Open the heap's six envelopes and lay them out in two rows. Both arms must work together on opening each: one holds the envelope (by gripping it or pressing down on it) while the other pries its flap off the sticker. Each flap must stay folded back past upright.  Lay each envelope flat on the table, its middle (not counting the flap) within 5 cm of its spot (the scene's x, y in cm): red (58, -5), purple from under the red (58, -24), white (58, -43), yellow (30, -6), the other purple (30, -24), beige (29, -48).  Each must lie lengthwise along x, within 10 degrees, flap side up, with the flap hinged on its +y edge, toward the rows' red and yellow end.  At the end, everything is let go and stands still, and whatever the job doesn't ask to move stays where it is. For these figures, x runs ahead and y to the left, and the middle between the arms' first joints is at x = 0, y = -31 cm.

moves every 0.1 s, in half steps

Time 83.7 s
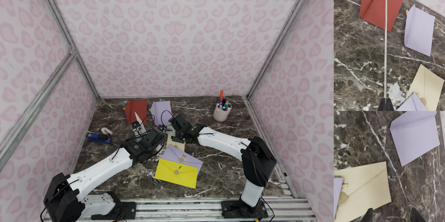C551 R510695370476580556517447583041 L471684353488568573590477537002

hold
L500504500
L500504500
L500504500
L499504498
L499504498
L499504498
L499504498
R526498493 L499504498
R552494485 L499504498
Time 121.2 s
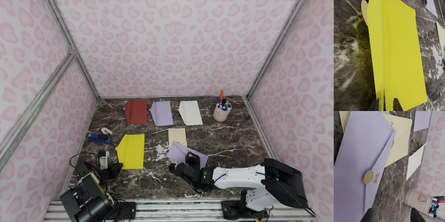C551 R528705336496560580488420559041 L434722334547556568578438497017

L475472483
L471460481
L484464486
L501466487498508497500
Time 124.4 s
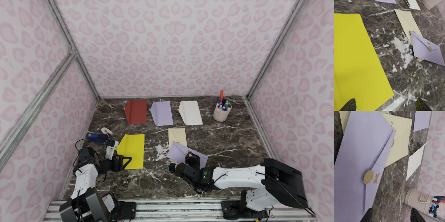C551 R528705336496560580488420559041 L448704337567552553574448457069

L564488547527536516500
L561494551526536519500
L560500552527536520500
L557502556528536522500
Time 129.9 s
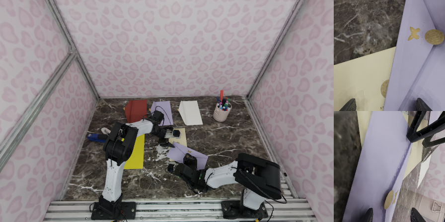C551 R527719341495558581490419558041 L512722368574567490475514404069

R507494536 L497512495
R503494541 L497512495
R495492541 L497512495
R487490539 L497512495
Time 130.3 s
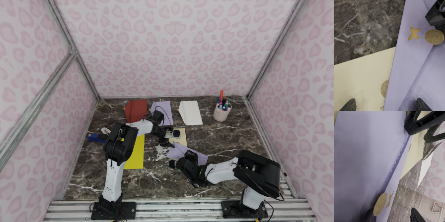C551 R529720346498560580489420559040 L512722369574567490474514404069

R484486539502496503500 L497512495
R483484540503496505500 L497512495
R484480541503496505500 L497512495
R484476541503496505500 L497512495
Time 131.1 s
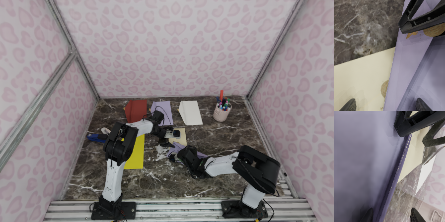C551 R530719353497564577485424563040 L512722369574567490474514404069

R484452534511500510500 L496512493
R487448532513500509500 L496512493
R488444534514502510500 L496512493
R487438535515502512500 L496512493
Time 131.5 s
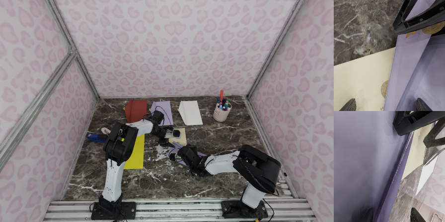C551 R530719355497566575484425564040 L512722369574567490474514404069

R487436532515502512500 L496512493
R485436531518502512500 L496514493
R482438528519502514500 L496512493
R480438527519504514500 L496512493
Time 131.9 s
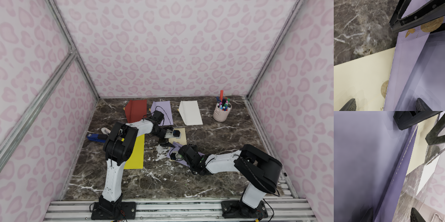C551 R531719355498567574482427566040 L512722369574567490474514404069

R480438527519504514500 L496512493
R480438527519504514500 L496512493
R480440527520504516500 L496512493
R479444526520504516500 L496512493
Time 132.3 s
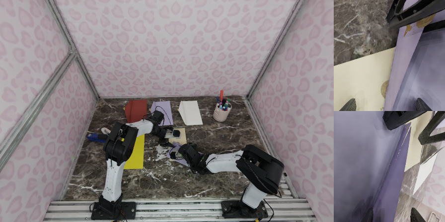C551 R530716356497565576484425564040 L512722369574567490474514404069

R482456521518504512500 L496512493
R488472515513502509500 L496512493
R493486507508500505500 L496512493
R496494500 L496514493
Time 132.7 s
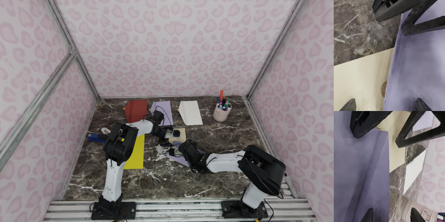C551 R529712359496560580488421559040 L512722369574567490474514404069

L496512493
R500502496 L496512493
R502504496 L496512493
R502506496 L496514493
R502506496 L496514493
R502506496 L496512493
R503506498 L496512493
R503506498 L496512493
R502506496 L496512493
R496494472 L496494493
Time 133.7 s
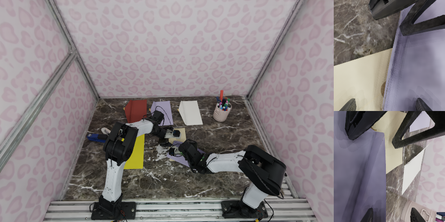C551 R529711359495559580488420558040 L512722369574567490474514404069

R491480449 L496476493
R498480435484508508500 L496472493
R511490436471516518500 L497468495
R531504444460524523500 L520470487499502510493
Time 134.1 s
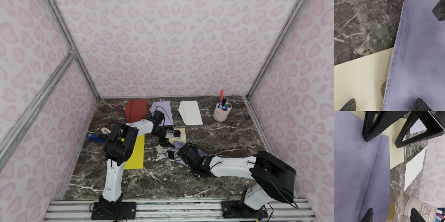C551 R528707351494563577493423563040 L513722368572569490474514405067

R532508446455524526500 L544470479501506513493
R534508445450524530500 L565472472505512526478
R534506445448524531500 L574474474508518531482
R537506447447524532500 L545474492509516537460
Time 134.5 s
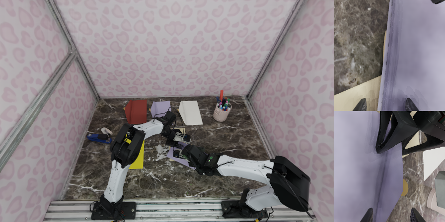C551 R533706345492574566508434575040 L522722363562577486463513408045

R537506447447524532500 L511480502507516541460
R536504446446522530500 L487482506503508531469
R534500445445522533500 L478480507500502519492
R531498444445520533500 L478480500497498509500
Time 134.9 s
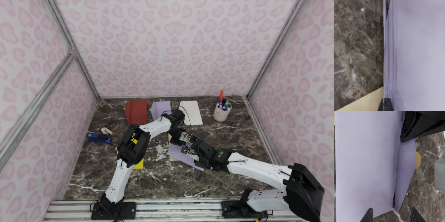C551 R541705338486587548529457586040 L526722363549586486454512412001

R531496444445520533500 L482480502496498505500
R528494444445520533500 L482480502
R528490444446518535500 L485480503
R525488443446518535500 L483460506483498511499
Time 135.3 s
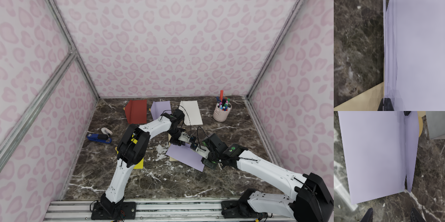C551 R547704334479592533543478588040 L525721362547587485454510412001

R525484443446516537500 L480440510471498514499
R518484446451514534500 L484420501475498509499
R512482449456510531500 L477416472479498504499
R505482452459506529500 L472414442481498503499
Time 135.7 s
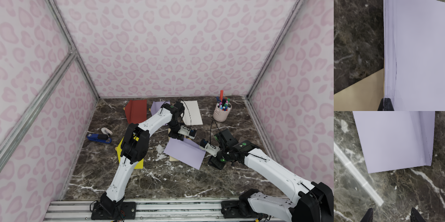C551 R555702329467593516556506583040 L521713364539589477454497411001

R498482461467502523500 L486418457489498498499
R499480462470502524500 L492400458499498491499
R502478463469502525500 L491392456501498487499
R509476463465506527500 L486388445503498486499
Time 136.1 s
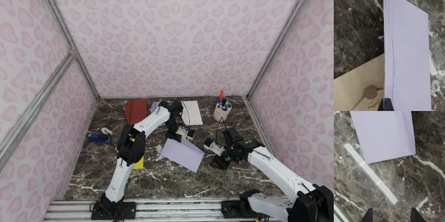C551 R557701327461592508559518579040 L518706359537589473454493412001

R501478468474502522500 L495412456501498487499
R499480465470500524500 L496426453501498490499
R499480465469502525500 L497438452499498491499
R504476466469504525500 L494442447499496491499
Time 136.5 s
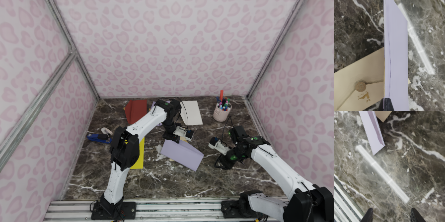C551 R561699324453588501561532573040 L514696352537589473453493412001

R499476469472502523500 L497438454500496488499
R496474467472500523500 L502436470501496487499
R493474471474502522500 L508440483501496487499
R494474473474502522500 L513446487500496488499
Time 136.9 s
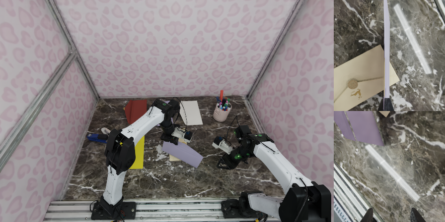C551 R563697323448586495561540568040 L512692348536589473453493412001

R491474475477502520500 L516444492501496487499
R489476476477502520500 L517440494503496486499
R489476476480502520500 L516444492501496487499
R490476478479502519500 L516446492501496487499
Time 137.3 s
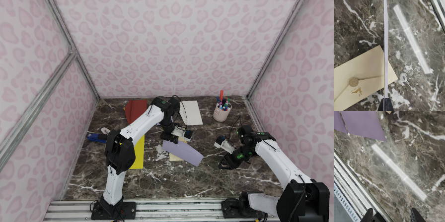C551 R564696321444583491561548564040 L511688348537589473453493412001

R491476479480502517500 L516448492501496487499
R488478482482502516500 L517456494501496487499
R487480484485500514500 L516464492501496487499
R486482485487500513500 L517468494501496487499
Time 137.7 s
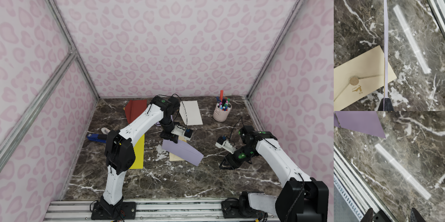C551 R565695320443581489560550562040 L511686347537589473454493412001

R485482488487500513500 L518468495501496487499
R485482488489502512500 L518468495501496487499
R485482488489502512500 L518468495501496487499
R488486489490502511500 L518468495503498486499
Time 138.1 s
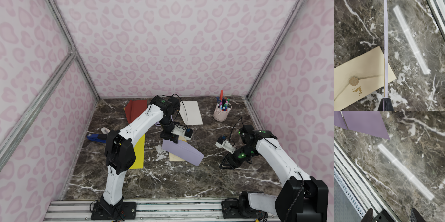C551 R564694320440579488559554561040 L512686347537589473455492411001

R492490491491500508500 L517470496504498488499
R494494494494500506500 L513476499503500491499
R498498497 L508488502503500493499
L504500502
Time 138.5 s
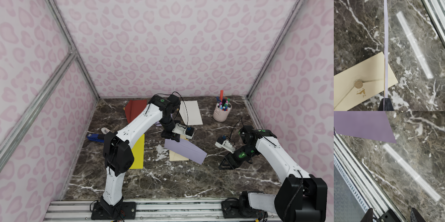C551 R563693319438577485557558559040 L514681347542587475455496411001

L498506501
L497506499
L496508498
L496508498
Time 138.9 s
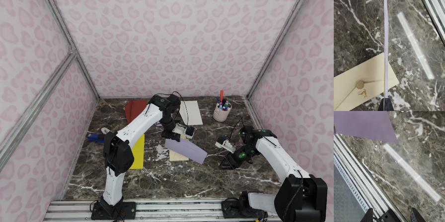C551 R563693319437577485557558559040 L514681347543587475455497411001

L496506498
L497504499
hold
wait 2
L493502500498484501499
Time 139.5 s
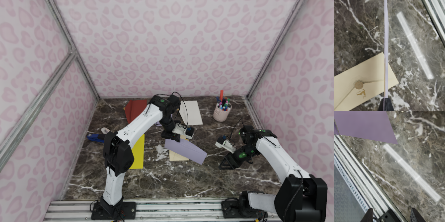C551 R563693319437577485557558559040 L514682347542587475455496411001

L490502499497468499499
L487500501496452498499
L489492509500444493499
L490492518500440493499
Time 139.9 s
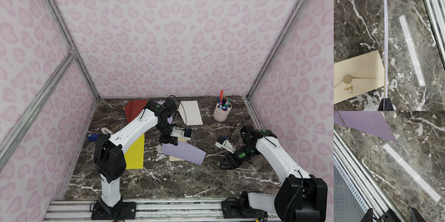C551 R563693319437577485557558559040 L510683343546587480473492404001

L489494524500438493499
L490496528501438494499
L488500529501438494499
L488498529502436496499
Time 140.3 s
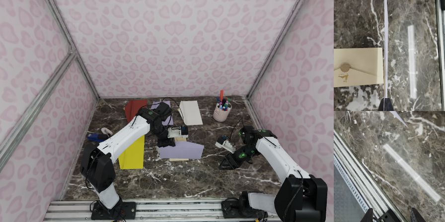C551 R563693319437577485557558559040 L507683342552585491500490401001

L486498530502436496499
L486498533502434496499
L486498530504434495499
L486498530504434495499
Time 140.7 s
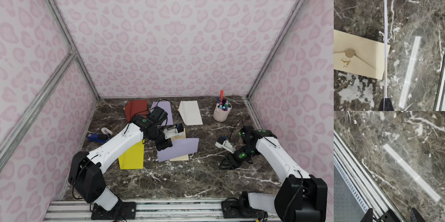C551 R563693319437577485557558559040 L503684342553585505529488405001

L486496530504434495499
L489496531504436495499
L488498529504436495499
L485500529504436495499
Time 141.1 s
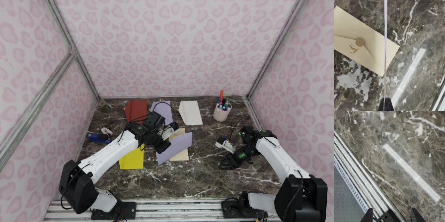C551 R563693319438577485557557559040 L501684342551585517552486416001

L485500529504434495499
L486498530504434495499
L486498530504434495499
R482500524493504504500 L483500530504434495499
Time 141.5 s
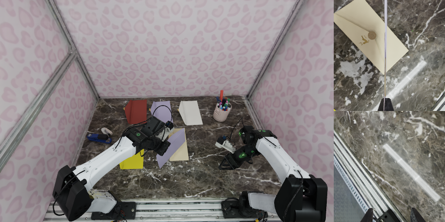C551 R563693319438577485557557559040 L497685342544585530575483436001

R464502544487508509500 L482502528504434495499
R448504567482510512500 L484502527507438496499
R434498583484512515500 L485500529507444496499
R428494587488512518500 L487500528508448497499
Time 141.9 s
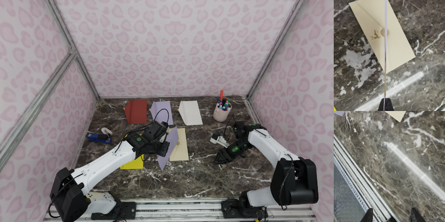C551 R558696327436574480557564552040 L495687342536585538589481458001

R442490568491512515500 L490496528509460496499
R441492567489512516500 L490496525509462496499
R439494568486512516500 L490498525508462497499
R429498579485512517500 L491498523508458497499
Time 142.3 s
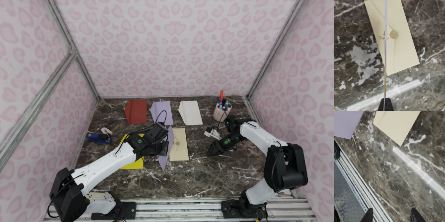C551 R551697337432570479556569546040 L493688342530585542594480473001

R440498562488510515500 L492498522509466499499
R440498562488510515500 L490502521507464500499
R437498564486510516500 L488506522507462500499
R427500578483510518500 L487510520506458501499
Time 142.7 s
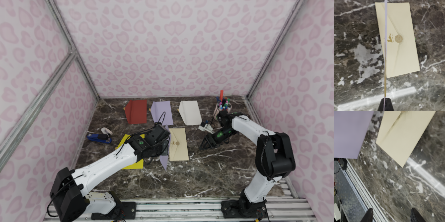C551 R544698347428566478555573540040 L493688343526585547597478487001

R440502558486508516500 L487510520507466503499
R439502556486510516500 L472532520504476495499
R437504557485510517500 L458554520504484488499
R426508574483510518500 L450566518505488478499
